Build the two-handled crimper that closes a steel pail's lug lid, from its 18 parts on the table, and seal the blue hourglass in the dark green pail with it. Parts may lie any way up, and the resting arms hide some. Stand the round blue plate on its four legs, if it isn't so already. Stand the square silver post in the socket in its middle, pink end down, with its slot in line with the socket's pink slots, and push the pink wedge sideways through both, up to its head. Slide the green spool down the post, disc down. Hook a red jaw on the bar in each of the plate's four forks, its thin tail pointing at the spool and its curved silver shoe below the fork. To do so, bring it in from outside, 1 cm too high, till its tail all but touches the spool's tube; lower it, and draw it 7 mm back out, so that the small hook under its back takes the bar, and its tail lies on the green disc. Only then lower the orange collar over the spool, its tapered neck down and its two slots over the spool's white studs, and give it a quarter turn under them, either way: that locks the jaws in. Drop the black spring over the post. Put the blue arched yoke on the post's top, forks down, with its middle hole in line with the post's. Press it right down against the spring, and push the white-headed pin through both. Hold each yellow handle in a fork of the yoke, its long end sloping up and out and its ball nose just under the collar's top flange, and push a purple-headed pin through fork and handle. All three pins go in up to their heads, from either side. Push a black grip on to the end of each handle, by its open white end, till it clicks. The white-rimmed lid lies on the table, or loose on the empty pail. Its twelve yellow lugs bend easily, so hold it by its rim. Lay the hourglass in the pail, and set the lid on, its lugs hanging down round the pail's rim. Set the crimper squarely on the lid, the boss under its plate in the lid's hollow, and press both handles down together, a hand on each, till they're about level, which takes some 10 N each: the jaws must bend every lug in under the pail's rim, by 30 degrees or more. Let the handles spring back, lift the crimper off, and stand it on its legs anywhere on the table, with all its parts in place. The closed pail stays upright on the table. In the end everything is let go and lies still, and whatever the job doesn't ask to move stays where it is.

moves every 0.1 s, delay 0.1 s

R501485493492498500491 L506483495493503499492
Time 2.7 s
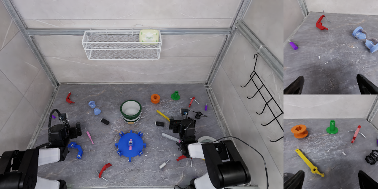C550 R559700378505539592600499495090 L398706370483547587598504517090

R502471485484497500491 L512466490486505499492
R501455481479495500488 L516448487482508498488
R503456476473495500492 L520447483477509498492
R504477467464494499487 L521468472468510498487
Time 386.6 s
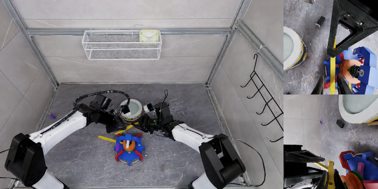C550 R490684358413543522544590501011 L479684356565575513529491405021

R500449501 L476506523499487505500
R500448499 L475514526499484507500
R498443498 L474521528499482508500
R500450495 L475525530499481508500
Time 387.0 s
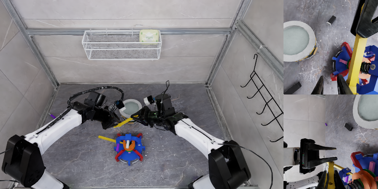C550 R490668359413542524544590503011 L472683362562576521540493409021

R501455494496499500490 L473528530498480508500
R502460493495499499490 L473528532499480507500
R516475489495501498490 L470527533499479507500
R529483485497503499490 L468529533499478507500
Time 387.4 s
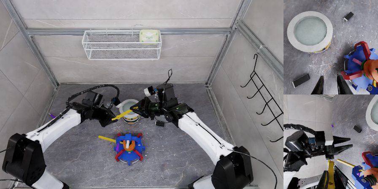C550 R490653360413542525544590505011 L466687369554578531555496417021

R536495484497504498490 L471527530499480506500
R538508483498504497490 L471524528500480506500
R536520481498503496490 L471523528501480506500
R537528480497503496490 L469523528501479505500
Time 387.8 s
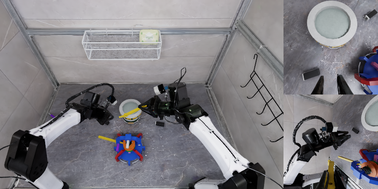C550 R500646357414541531544589505011 L459692376545580539568498426021

R536528479498503497490 L466523527501479505500
R535526478500503498490 L465523526501479505500
R533526477500503498490 L465521525501479505500
R530527477500503498490 L466521524501479505500
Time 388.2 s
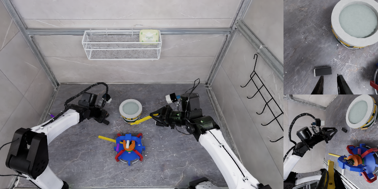C550 R515655350419544538549587501011 L449696382534580549581502442021

R528529476500503498490 L465521523501479504500
R526532475500503498490 L464521521501479504500
R524534475499503498490 L463520520502478504500
R522535476499503498490 L462519519502478504500
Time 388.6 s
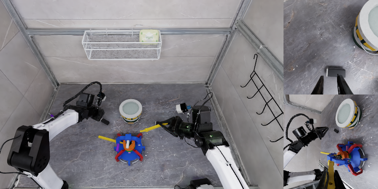C550 R525663343423545545551586501011 L441700388523580555590504457021

R520536476499503498490 L462519518502478504500
R517540477499503498490 L461518517503478504500
R514542478499503499490 L460519516503478504500
R512542479498503499490 L461518515503479504500
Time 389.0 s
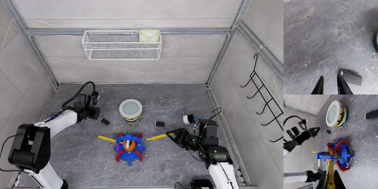C550 R533673336428547551554584499011 L431702392511579561596506474021

R496537494498502500490 L460517514503479504508
R481531507 L459516512503478504508
R471528518500500501490 L460516510504478504505
R483515521501504502490 L454516509505476504500
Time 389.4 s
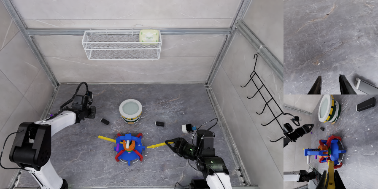C550 R531685332428549550556583499011 L422705395499576564599509492029

R496503520503507502490 L449517509505473504500
R503494516504507502490 L444517507506471504500
R502497510502504502490 L443516506507470504500
R501500506500503501490 L444515502508470504500
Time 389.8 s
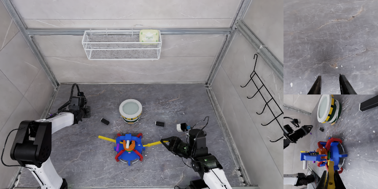C550 R528687336429547552555583500011 L409708396483573566598510515029

R501501504 L444513500509470504500
R501503503 L444511497509470504500
R500503501 L443510495510469504500
R500504500 L444509492510469505500
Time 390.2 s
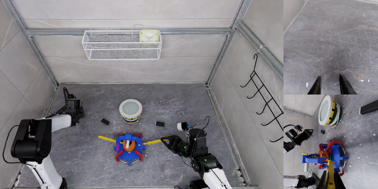C550 R528687337430546554554584499011 L395711396465567565591509540029

R500503499 L445510489510470505500
L459508490507477504500
L462507489507479504500
L465506489507480504500
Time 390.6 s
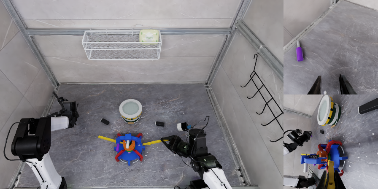C550 R528687337430547554554584498011 L383712393450562561580506559029

L465508487506480505500
L472510488504484504500
L475509488503485504500
L477508489503486504500
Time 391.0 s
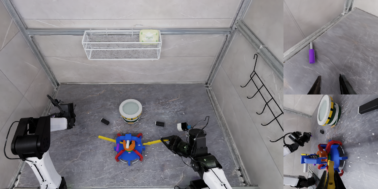C550 R528687337430547554554584498011 L376712391440556557570502571029

L477508489502487504500
L478509488501488503500
L480510488501488503500
L481510489501489503500
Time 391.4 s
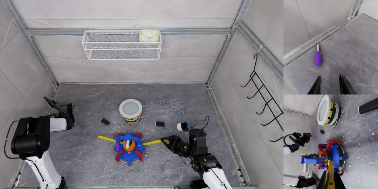C550 R528687337430547554554584498011 L372712390436553555565499576029

L482511489500489503500
L482511488500489503500
L485510490499491503500
L487509491498492503500
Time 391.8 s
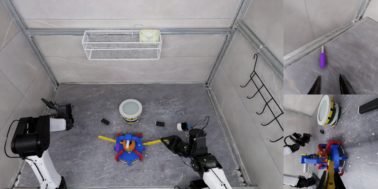C550 R528687337430547554554584498011 L369712389433552553561497579029

L489510491498494503500
L490510492497494503500
L490510492497494503500
L490510492497494503500
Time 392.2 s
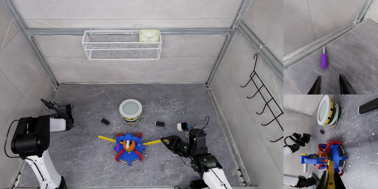C550 R528687337430547554554584498011 L369712389432551552559497580029

L492508493498496502500
L494503496499497502500
L497500499
L499500500
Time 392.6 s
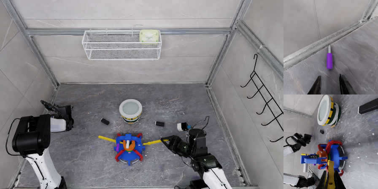C550 R528687337430547554554584498011 L367714387429551548556500583029

hold
hold
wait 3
L496505504
L491509507
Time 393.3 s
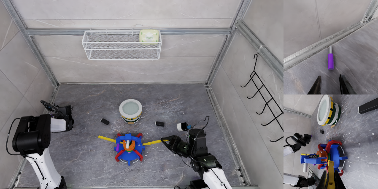C550 R528688337430547554555584498011 L366714386428550547555501583029

L488511509500500500500
L488507511
L492501512
L495499513
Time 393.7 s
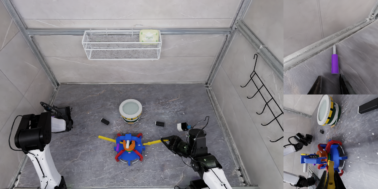C550 R528688337430547554555584498011 L362719387427551545553502585029

L495499512
L495501511
L494502510
L495501510
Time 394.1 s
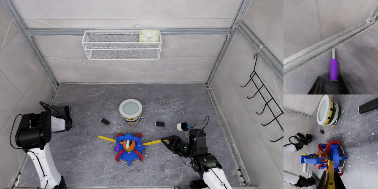C550 R528688337430547554555584498011 L361720389426550546553501585029

L497501509
L499501507
L501502505
L501502504
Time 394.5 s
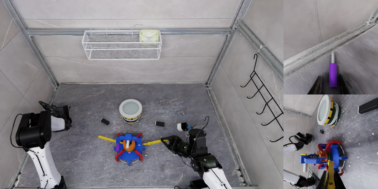C550 R528688337430547554555584498011 L359719390426549546553500585029

L501502504
L501501504
L501502503
L501502501
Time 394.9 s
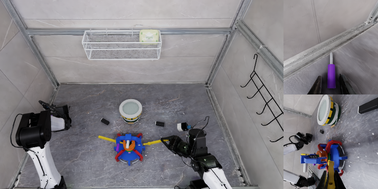C550 R528688337430547554555584498011 L359719391427550547554500584029

hold
hold
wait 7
L500501499499499499495
L500501499499499499495
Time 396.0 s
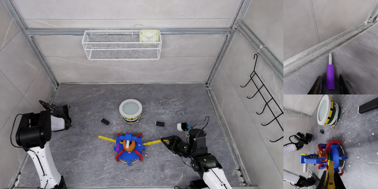C550 R528688337430547554555584498011 L359719391427550548555500584028

L501501499499499499495
L501501499500500500495
L501501499500500500495
L501501499500500500495
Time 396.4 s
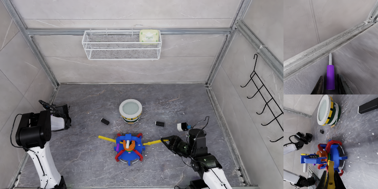C550 R528688337430547554555584498011 L359720391427550547555501584021

L501501499500500500495
L501501499500500500495
L501501499500500499495
L501501499500500499495
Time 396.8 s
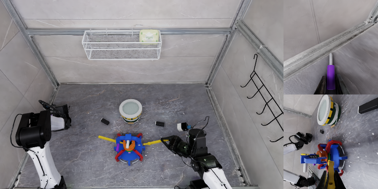C550 R528688337430547554555584498011 L359720391427550547555501584014

L501501499500500500495
L501501499500500500495
L501501499500500500495
L501501499500500500507
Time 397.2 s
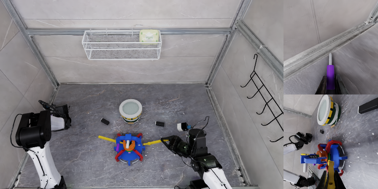C550 R528688337430547554555584498011 L359719391427550547554500584013

hold
hold
hold
L501486499499500500490
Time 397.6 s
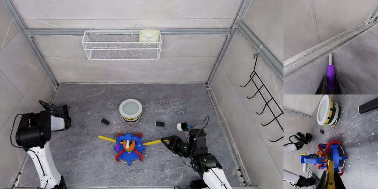C550 R528688337430547554555584498011 L359719391427550547554500584013

L502470500
L503448499499501499490
L502427500
L516419496507503498490
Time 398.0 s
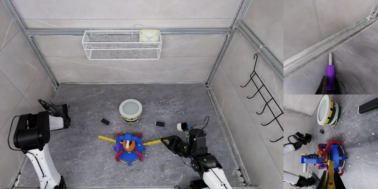C550 R528688337430547554555584498011 L360717389429555545555504583012

L531423490510505496490
L541445483509507494490
L542466478506507492490
L538478478505507492490
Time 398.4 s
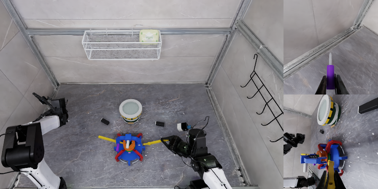C550 R528688337430547554555584498011 L370698386436555553561495579012

L523482485505503495490
L524477488508503495490
L527473488509504494490
L534470483510506493490
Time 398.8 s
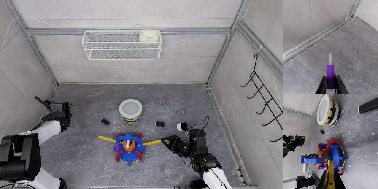C550 R528688337430547554555584498011 L379698380443560557565490576012

L524470489510504495490
L524471489510503495490
L527475487509503495490
L533475482509505493490
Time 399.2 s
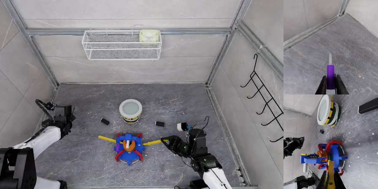C550 R528688337430547554555584498011 L390694374452561564569481570012

L524474488509503495490
L522473488509503495490
L526476486508503494490
L533476481508505493490
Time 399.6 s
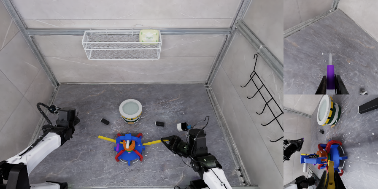C550 R528688337430547554555584498011 L400691369461561569572474564012

L524476487508503494490
L522477487508502494490
L525479485508502493490
L532477480508504493490
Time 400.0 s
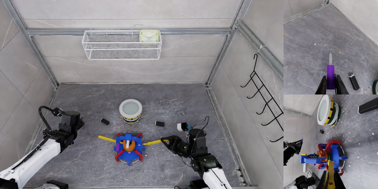C550 R528688337430547554555584498011 L411688364470561573574467558012

L521477486508502495490
L517476486509500494490
L519478485508500494490
L528476481509502493490
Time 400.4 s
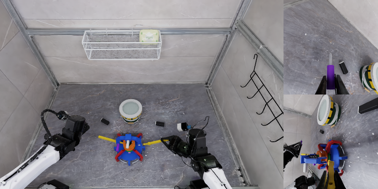C550 R528688337430547554555584498011 L421685359481561577576459551012

L518476487509500495490
L515476487509499494490
L517476486509499494490
L527474482510501492490
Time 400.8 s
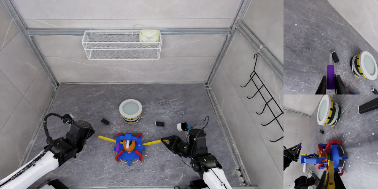C550 R528688337430547554555584498011 L432683354491560580576453544012

L518476488509499493490
L515474489509498493490
L517471489510498492490
L527467484511501490490
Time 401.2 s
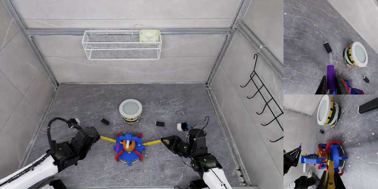C550 R528688337430547554555584498011 L440682348498559581576448539012

L519467491511499491490
L518465493511498489490
L520464492512498488490
L529463487512500488490
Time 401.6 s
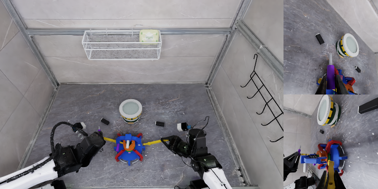C550 R528688337430547554555584498011 L451680342508556583575442531012

L521466492510499490490
L520466494510498489490
L522466493510498488490
L531464487511501487490
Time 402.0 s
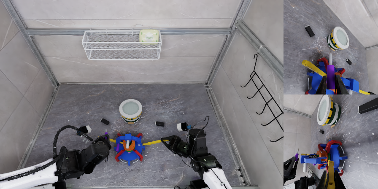C550 R528688337430547554555584498011 L460677336517552584573437525012

L524466493510499487490
L524464494510498486490
L526462493510499485490
L535460488511501484490
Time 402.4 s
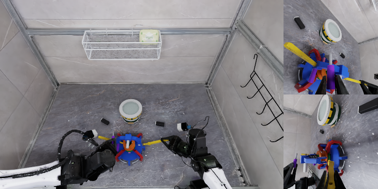C550 R528688337430547554555584498011 L468676332524549584572433519012

L526463493509500485490
L525463494509499485490
L528461492509500484490
L536460487509501483490
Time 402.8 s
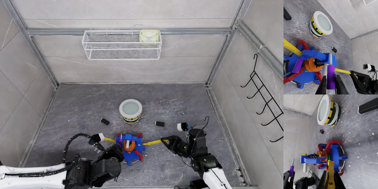C550 R528688337430547554555584498011 L479673326533543584568427511012

L527463491508500484490
L527466492508500484490
L529469490508500483490
L535472487508502483490
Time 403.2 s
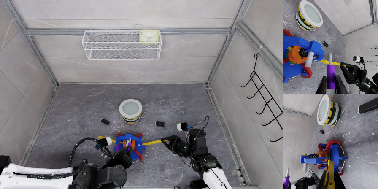C550 R528688337430547554555584498011 L489671321541537583562422504012

L527488490507501486490
L515501498506498487490
L505514503505497490490
L502506503505497492490
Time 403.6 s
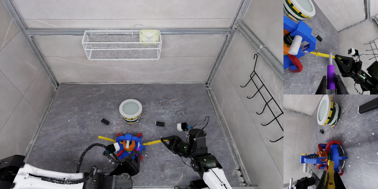C550 R528688337430547554555584498011 L497676317547532582557418499012

L503504503504497491490
L504505503504497489490
L502514503504496491490
L501510503504496493490
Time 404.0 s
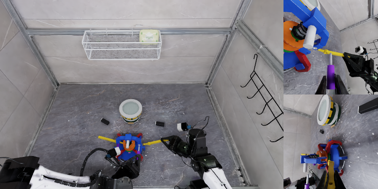C550 R528688337430547554555584498011 L497686317548531582556417499012

L503501504504497491490
L504495504504497490490
L503497504504497491490
L503497504504496493490
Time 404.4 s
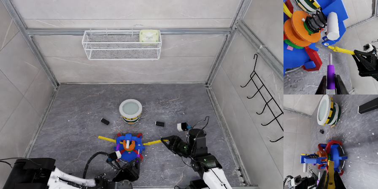C550 R528688337430547554555584498011 L497695317548530582556417498012

L503494504504496493490
L502491504503496493490
L501491504503497493490
L500492504503497494490
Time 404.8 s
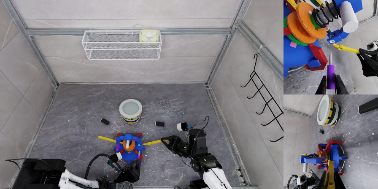C550 R528688337430547554555584498011 L498699317548530582555416498012

L501493504503497495490
L502494503503497495490
L502490503503497495490
L501488503503497495490
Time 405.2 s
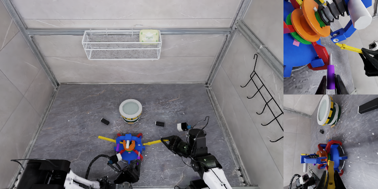C550 R528688337430547554555584498011 L498701317548529582554416498012

L500487504503497496490
L501487504503497496490
L501487504503497496490
L501487503503497496490
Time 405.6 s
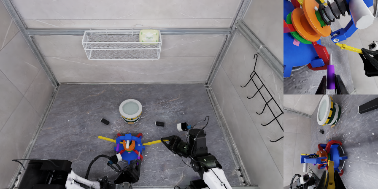C550 R528688337430547554555584498011 L498701317549529583553415498012

L500488503503497497490
L500490503503497498490
L501493502502498498490
L502494501
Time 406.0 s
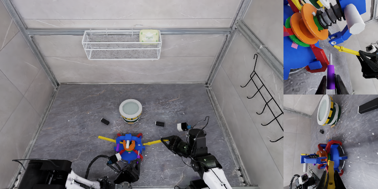C550 R528688337430547554555584498011 L497699318547526584552414497012

L503496500
L503498499
L502499499
hold
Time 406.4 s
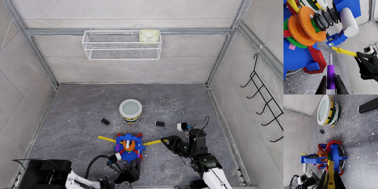C550 R528688337430547554555584498011 L497698318547524585550414497012

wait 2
R495500500
R490500501
R491500502
R492500505
R494500506499504500490
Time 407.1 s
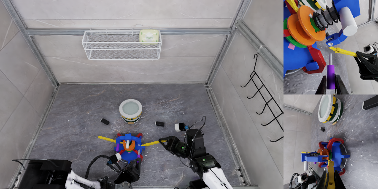C550 R525688336429547552555584499011 L498698318547524585550414497012

R492499505500503500490
R492498505501503501490
R493497507501504501490
R493497507501504501490
